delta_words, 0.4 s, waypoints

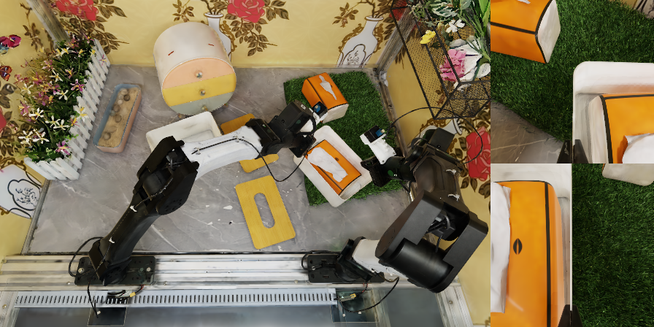R 356 733 380, -34 79 51, 82 -2 58, 2. L 198 734 468, 61 67 43, 58 -1 -81, 2. Camera 846, 2 89 46, 100 -2 0

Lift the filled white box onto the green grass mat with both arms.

R right 2 down 12 away 5 cw 1 tipleft 2 close 2 L right 3 down 8 away 6 tipaway 1 cw 1 tipright 1 close 2
